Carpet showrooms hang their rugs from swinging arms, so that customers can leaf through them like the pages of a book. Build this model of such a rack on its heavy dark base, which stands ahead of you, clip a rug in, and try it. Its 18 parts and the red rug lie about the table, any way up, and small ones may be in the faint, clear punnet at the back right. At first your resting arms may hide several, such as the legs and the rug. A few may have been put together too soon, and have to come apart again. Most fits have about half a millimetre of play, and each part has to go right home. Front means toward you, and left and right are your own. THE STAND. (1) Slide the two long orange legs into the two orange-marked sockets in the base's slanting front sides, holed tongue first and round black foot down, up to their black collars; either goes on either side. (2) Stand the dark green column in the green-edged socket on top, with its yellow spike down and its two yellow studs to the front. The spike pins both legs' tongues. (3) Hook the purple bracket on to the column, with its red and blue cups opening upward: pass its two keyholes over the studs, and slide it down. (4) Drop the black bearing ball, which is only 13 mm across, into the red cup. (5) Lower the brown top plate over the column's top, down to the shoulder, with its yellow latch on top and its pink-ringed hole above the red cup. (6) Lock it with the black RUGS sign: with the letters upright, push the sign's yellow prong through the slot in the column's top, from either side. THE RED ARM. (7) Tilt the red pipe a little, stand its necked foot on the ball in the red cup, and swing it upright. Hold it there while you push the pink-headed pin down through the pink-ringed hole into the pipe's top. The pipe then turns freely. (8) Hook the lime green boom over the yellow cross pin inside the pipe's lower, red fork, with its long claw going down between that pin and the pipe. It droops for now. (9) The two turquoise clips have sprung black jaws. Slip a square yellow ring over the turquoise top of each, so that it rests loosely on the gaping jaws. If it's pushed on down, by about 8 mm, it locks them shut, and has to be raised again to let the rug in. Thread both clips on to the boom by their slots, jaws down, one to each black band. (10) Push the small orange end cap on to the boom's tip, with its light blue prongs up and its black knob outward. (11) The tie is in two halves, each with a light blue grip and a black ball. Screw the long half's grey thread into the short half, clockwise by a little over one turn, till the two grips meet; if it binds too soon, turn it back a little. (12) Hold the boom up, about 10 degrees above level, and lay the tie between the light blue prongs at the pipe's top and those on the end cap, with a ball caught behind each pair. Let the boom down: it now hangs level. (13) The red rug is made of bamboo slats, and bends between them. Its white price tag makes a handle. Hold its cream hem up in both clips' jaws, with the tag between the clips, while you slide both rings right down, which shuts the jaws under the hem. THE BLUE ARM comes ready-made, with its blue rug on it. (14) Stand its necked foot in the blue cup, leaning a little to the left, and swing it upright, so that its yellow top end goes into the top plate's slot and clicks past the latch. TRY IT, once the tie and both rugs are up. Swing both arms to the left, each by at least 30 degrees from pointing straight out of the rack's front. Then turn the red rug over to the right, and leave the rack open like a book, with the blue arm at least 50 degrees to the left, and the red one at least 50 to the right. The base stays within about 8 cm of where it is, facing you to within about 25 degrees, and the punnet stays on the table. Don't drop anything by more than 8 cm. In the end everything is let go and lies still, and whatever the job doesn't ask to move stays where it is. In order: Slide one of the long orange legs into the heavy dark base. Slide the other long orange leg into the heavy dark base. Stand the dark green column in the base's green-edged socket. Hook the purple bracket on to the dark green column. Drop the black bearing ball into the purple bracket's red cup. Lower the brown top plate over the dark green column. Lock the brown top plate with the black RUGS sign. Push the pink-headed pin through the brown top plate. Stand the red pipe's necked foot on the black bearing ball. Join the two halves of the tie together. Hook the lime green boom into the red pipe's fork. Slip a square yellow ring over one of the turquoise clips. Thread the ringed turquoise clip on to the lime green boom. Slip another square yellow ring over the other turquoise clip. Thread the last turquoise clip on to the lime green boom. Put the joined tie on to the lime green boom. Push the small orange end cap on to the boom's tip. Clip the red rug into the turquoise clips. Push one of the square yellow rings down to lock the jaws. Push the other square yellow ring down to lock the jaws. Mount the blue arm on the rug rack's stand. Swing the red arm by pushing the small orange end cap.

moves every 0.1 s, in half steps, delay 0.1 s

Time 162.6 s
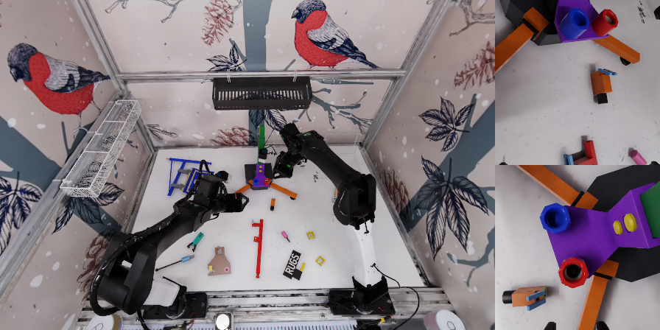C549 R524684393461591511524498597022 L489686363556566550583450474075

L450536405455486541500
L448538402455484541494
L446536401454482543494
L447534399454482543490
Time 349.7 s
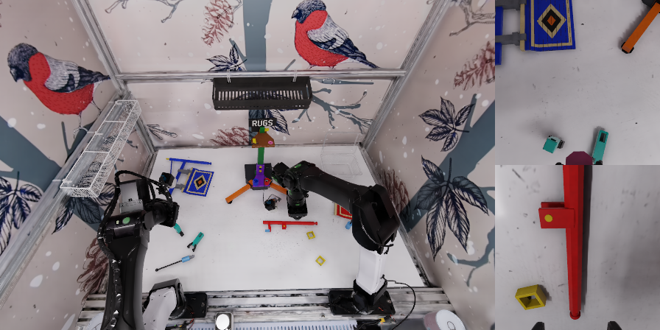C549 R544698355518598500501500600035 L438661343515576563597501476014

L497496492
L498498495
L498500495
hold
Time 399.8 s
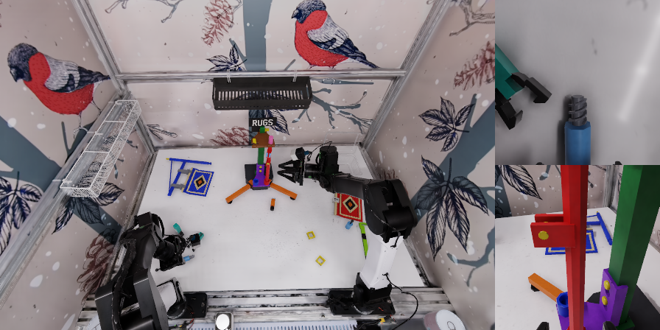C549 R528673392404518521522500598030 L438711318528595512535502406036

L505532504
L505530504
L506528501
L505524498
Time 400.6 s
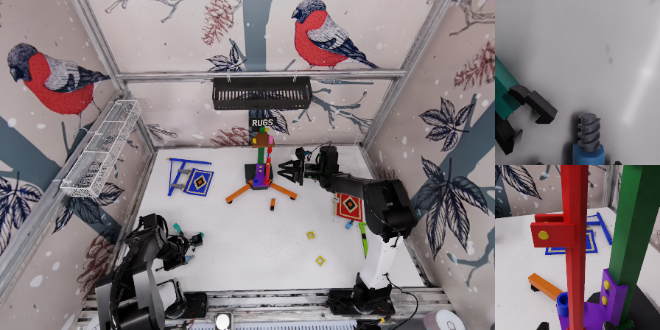C549 R528673392404518521522500598030 L439715320527595514536503407036

L501512492
L501510492495498502464
L501508492496498500464
L501506494497500501484
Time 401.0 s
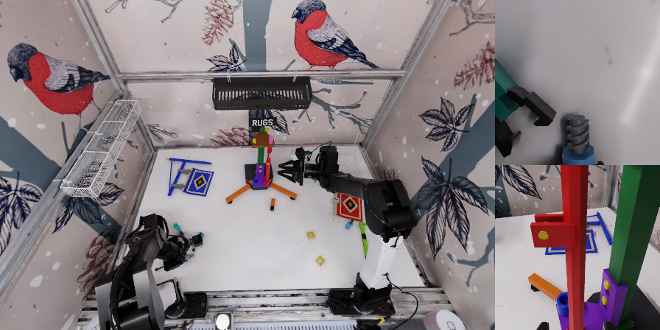C549 R528673392404518521522500598030 L439716320527595513536503407016

L501506494497500501484
L501506494497500501484
L499506493
L501506494
L501506494
L501506494
L501506494
L501506494
R526508486495502487500 L497488492
R552518473490504474500 L493470490
R552514468491504472500 L493468490
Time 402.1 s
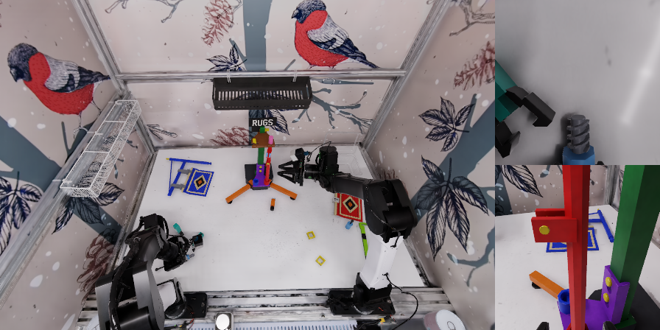C549 R529675391404521521521501598030 L439716319528595513536502407016

R564506461491506465500 L490454498
R568508452490506463500 L487446501
R556512453489504466500 L487450501
R565518448486504463500 L491466500
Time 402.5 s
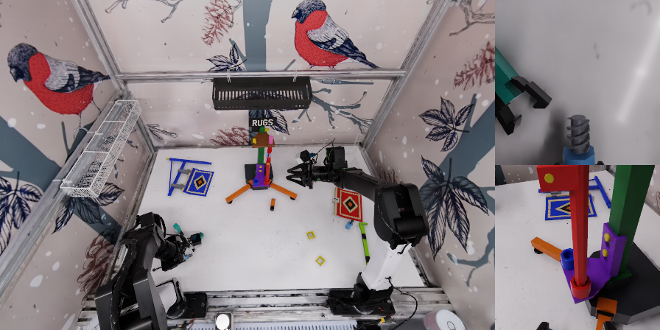C549 R538677388410537523526502597030 L438710318527595513537502407016

R568522445485504460500 L495480496
R560516450487504466500 L497488497
R566514446486504463500 L495488502
R568514441485504460500 L493488506
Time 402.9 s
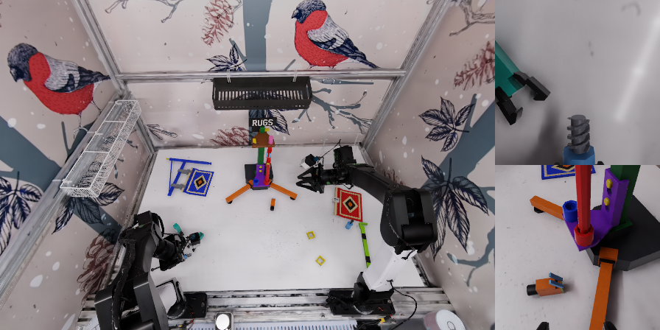C549 R547681383418553523529504595030 L438708317528595511537500407016

R561510448487502466500 L493488506
R567510444486504463506 L492488507
R570514442485504460506 L495490506
R561510448487502466500 L498496504
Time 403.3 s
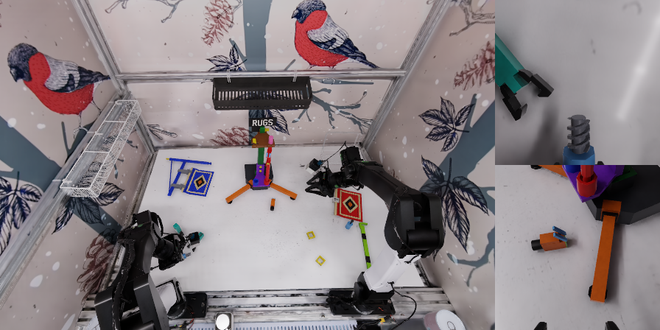C549 R557684377430568521533505594034 L438707318527595512536501407016

R566510446486504463500
R572512442485504460500
R563508447487504466500
R567508443486504463500
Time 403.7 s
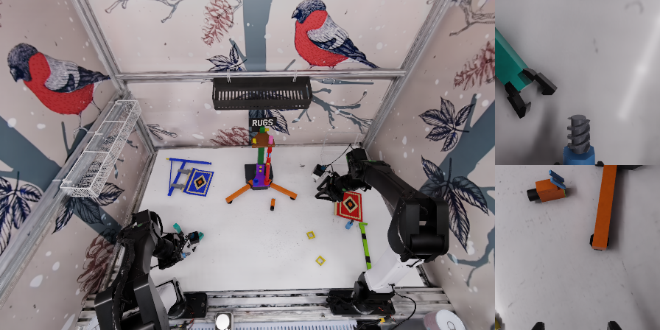C549 R567687372444581518537504593035 L438707318527595512536502407016

R571514440483504460500
R560512444484502467500
R567514438483504464500
R573518434480504461500
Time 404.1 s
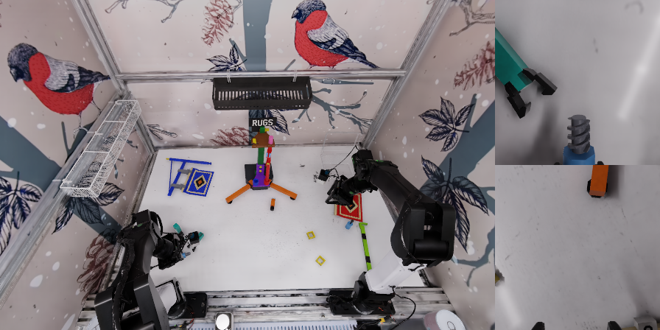C549 R576689368459590515540502592035 L438707318527595512536502407016

R563516438482504466500
R564518435481504465505
R563518434480504467505
R563516434480504467500
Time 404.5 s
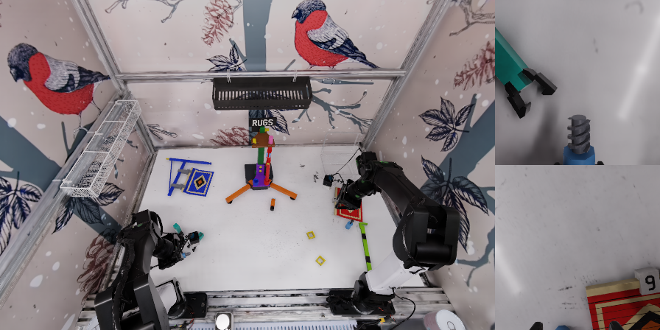C549 R586692363476596511543500590039 L438707318527595512536502407016

R545510444485502476500
R536508448486502478500
R533508451487502481500
R533506451486502483500
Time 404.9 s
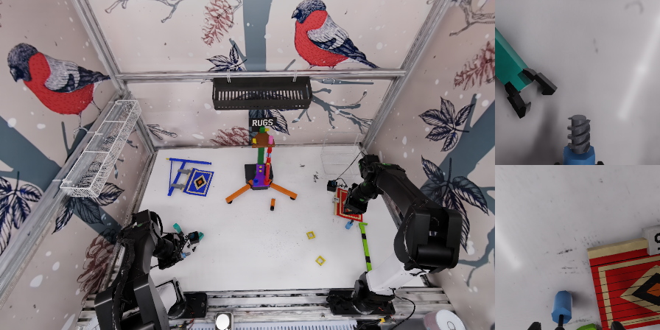C549 R593694359489599507545499589040 L438707318527595512536502407016

R530506452487502485500
R524504456488502488500
R520504456488500488500
R517502457490500489500
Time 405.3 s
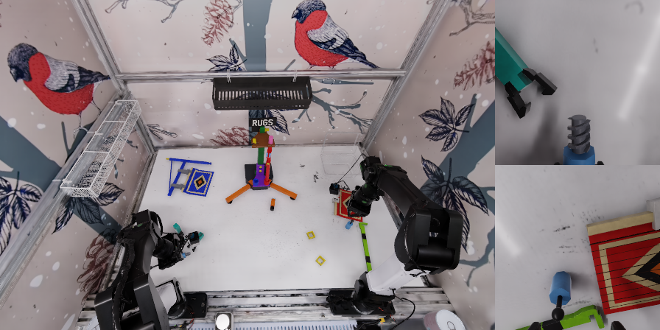C549 R597695357496600505547498588040 L438707318527595512536502407016

R517502457489500491500
R516502459489500491500
R512500464490500493500
R506500463491500496500
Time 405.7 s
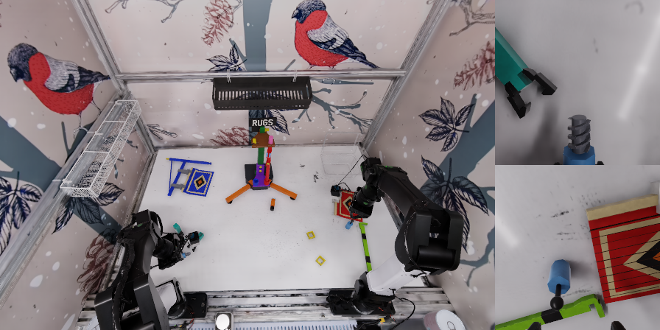C549 R600695356500600503547497588040 L438707318527595512536502407016

R503500464492500499500
R500500465491500500500
R500498467492500499500
R499498469492498499500
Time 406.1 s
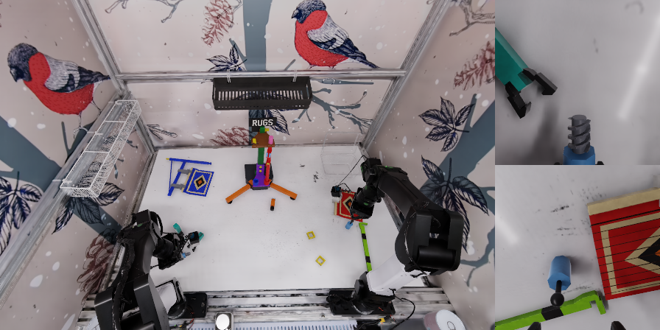C549 R600696355502600502547497588040 L438707318527595512536502407016

R499498473494498499500
R497498481
R499500488
R500502496
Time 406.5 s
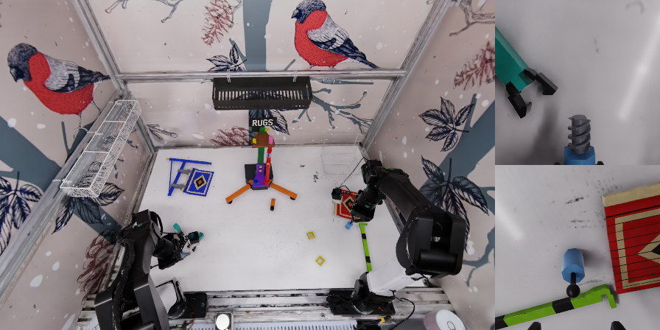C549 R600695352502600500547499588040 L437707318527595512536502407016

hold
hold
hold
R501526503500494500500
R500552504502486501500
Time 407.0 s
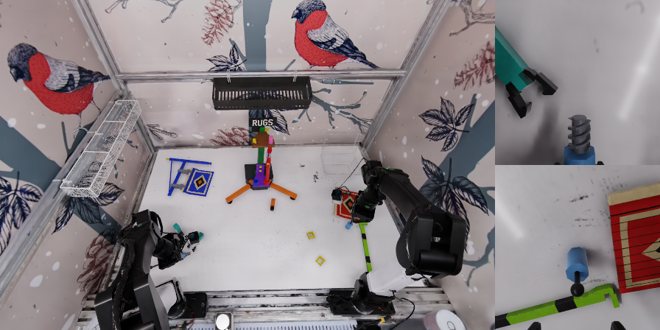C549 R600696351502600499546500589040 L437707318527595512536502407016

R501570507502482501500
R503568517504484502500
R504558526506486501500
R503548528508490501500
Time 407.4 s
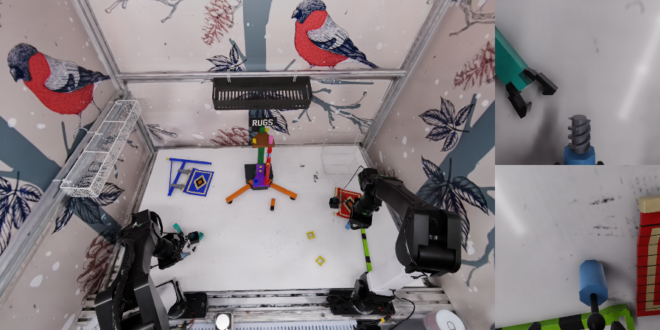C549 R600705349502600496540503592040 L437707318527595512536502407016

R500542524508494501500
R500536520506496501500
R499532517
R499526517
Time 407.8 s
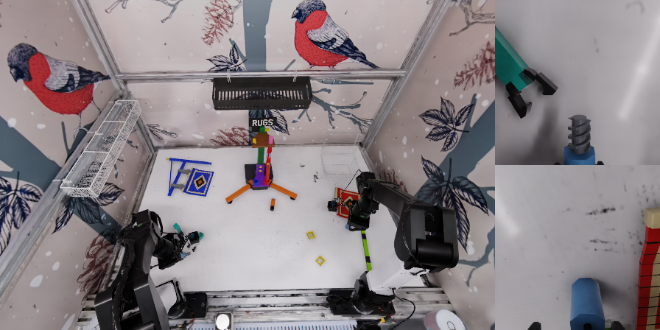C549 R600710350502600499537501593040 L437707318527595512536502407016

R500526515
R499526513
R498528510
R498520510
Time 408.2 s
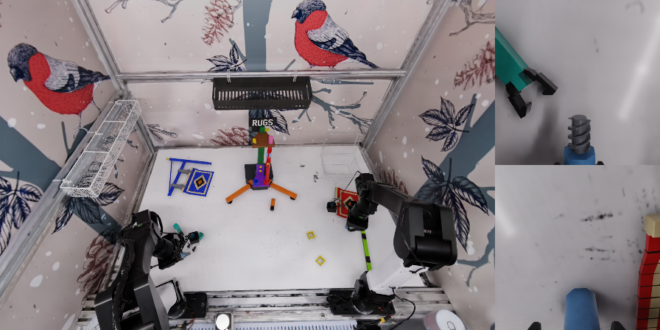C549 R600712351502600499536500593040 L437707318527595512536502407016

R498514510
R498508510501500503461
R499508508501500503461
R499508508501500503482
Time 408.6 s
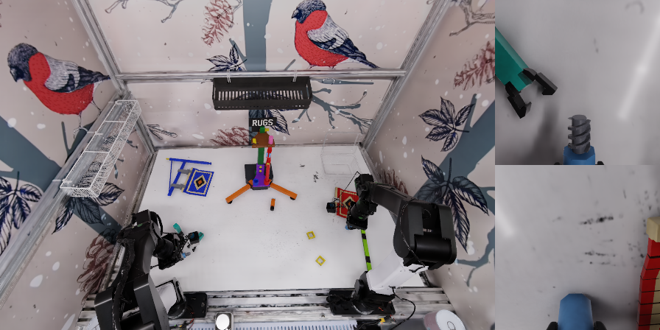C549 R600713351502600500536500593019 L438707318527595512536502407016

R499508508501500503482
R499508508501500503482
R497506507
R497506507
R497506507
R497506507
R497506507
R494478508 L520490518508506510490
R490452508502498505490 L542482539516512518490
R490446508 L541480540518510519490
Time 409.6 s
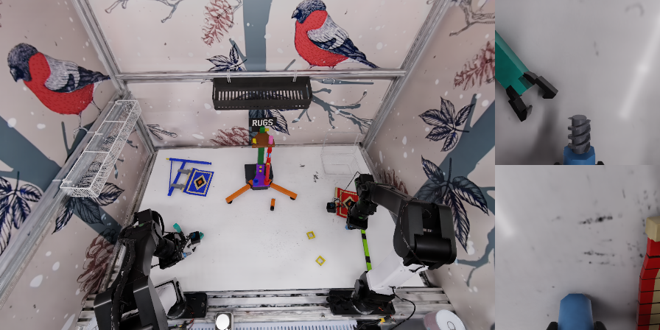C549 R600713351502600500536500593019 L440706319525596513532504405016

R470440513509490515490 L538478548521502521490
R450440513513482524490 L536476556525498522490
R450446513513482524490 L533476554526500520490
R442448518516478529490 L535468564531498518490
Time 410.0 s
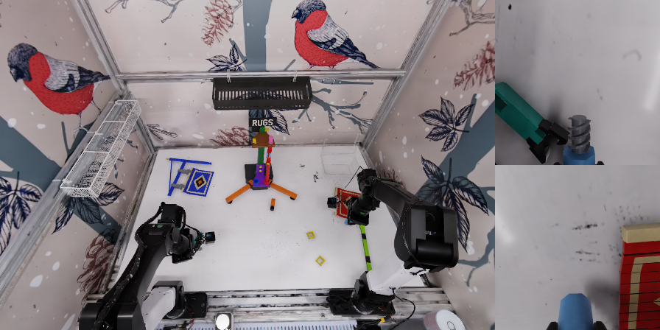C549 R598707353496600503533499594019 L449704323518597519520515403016

R433450522517474532490 L539462575537496519490
R439456519516476529490 L539462570536498516490
R436452521519476531490 L544458577542496514490
R433450522522476534490 L550458579545496512490
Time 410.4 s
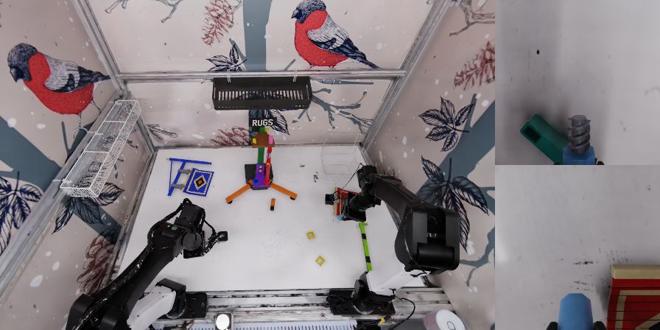C549 R591703356482598507524497597020 L456702328511595530513528405016

R437452522519478531490 L548458574542498508490
R433448527523476532490 L554454579546498505490
R430446530524474535490 L561450584549498502490
R438448527523476532490 L561450578547498499490
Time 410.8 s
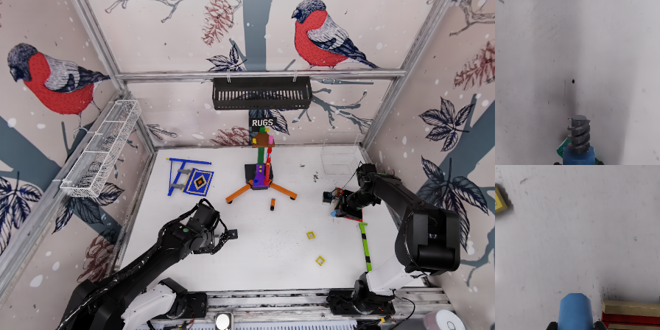C549 R583699358468594511515493599020 L464700334507590543507542410016

R434446530525476533490 L567448581549498494490
R431446531524474535490 L572444583552498491490
R435450528523476532490 L571446576548500491490
R434450530522476534490 L576444576550500487490
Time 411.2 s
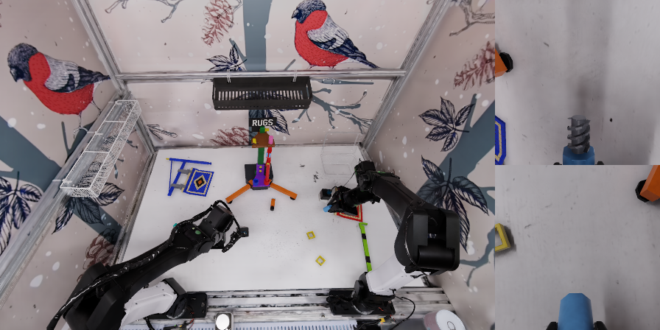C549 R575694361454588515505486599020 L473698341508582557503557418016

R432454529521476536490 L581442578551498484490
R437458529520476533490 L577442572548498482490
R435454528522476534490 L584442573550500476490
R430450528523474537490 L587438574550500472490
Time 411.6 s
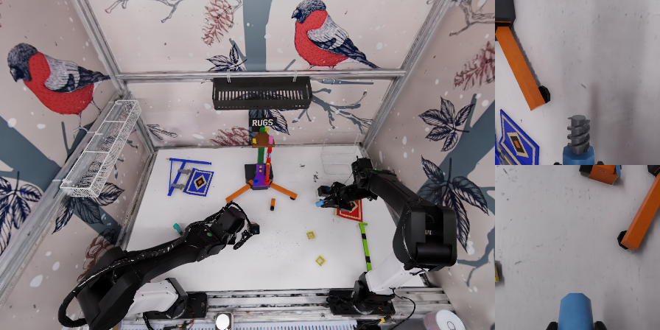C549 R568690364441579516498479598020 L483696348512572569501569428016

R436452526522476534490 L583442570547500473490
R433450527521476536490 L584444566545502472490
R433448527521476536490 L588440568547504469490
R437450524519478535490 L584440562544504470490
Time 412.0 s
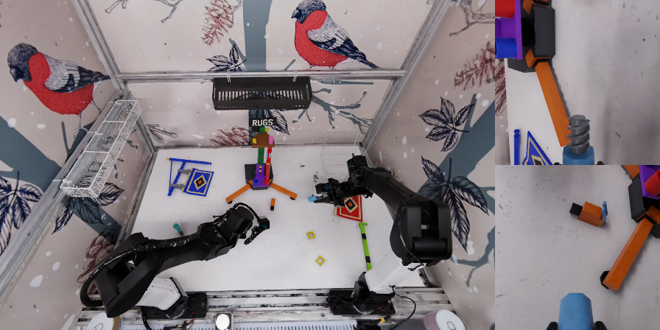C549 R560686367429569515491470595020 L494694355520559578507579439016

R437448524521476536490 L588436562543504467490
R435446523522474538490 L594428564545504463490
R440450521521476536490 L588426562543504462490
R442454518518480532490 L587424561542504460490
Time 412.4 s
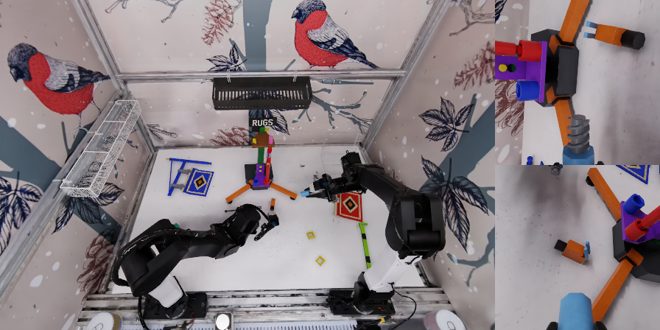C549 R552682370419557511486461591020 L504694361528547584512585448016

R449458512516482527490 L579424553538504460490
R454460514515484524490 L575428549534504463490
R461462513512488521490 L566432538531506466490
R465472510510490518490 L558438533527506470490
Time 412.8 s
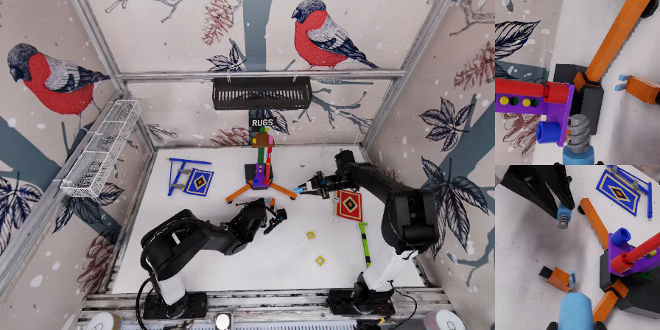C549 R546679372413548508483454587020 L514692368534534588522588458016

R466478507507494514490 L549444527523504473490
R467484505504494511490 L544448524521504477490
R470488504500496509490 L539452520519504478490
R473492501499498508490 L536456518518502480490
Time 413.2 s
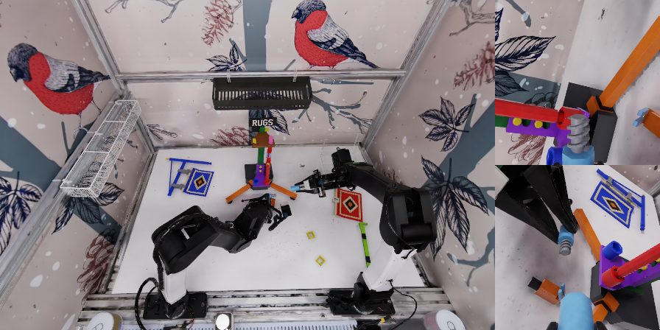C549 R543678373411545508482450585020 L518689371538526589528588462016

R474494499497498507490 L536458518517502481490
R475496497497498507490 L536460518517502481490
R477496496497498507490 L530460516515502482490
R482496496495498506490 L524462511514502484490
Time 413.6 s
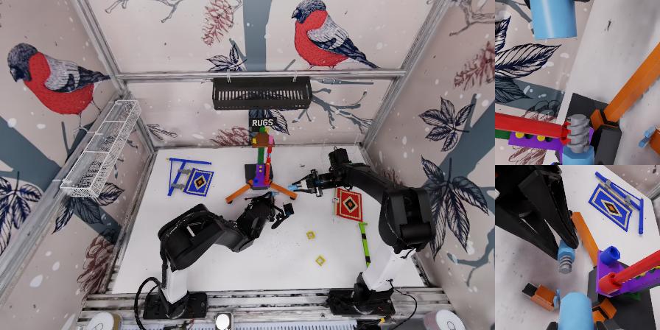C549 R541678373411544508482449584020 L521688372539522589531588465016

R486494496495498506490 L518464508513502486490
R488494497495498506490 L518466508512500488490
R489494495495498506490 L516468507512500488490
R489494495495498506490 L516470509509500489490
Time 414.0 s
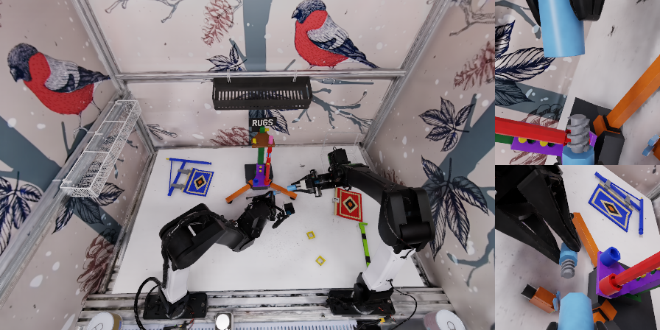C549 R540679373410544508483449584020 L522687373540520589533588466016

R489494495498498505490 L512472508509500491490
R493496497 L506478505508500493490
R496498498 L504488502504500495490
hold
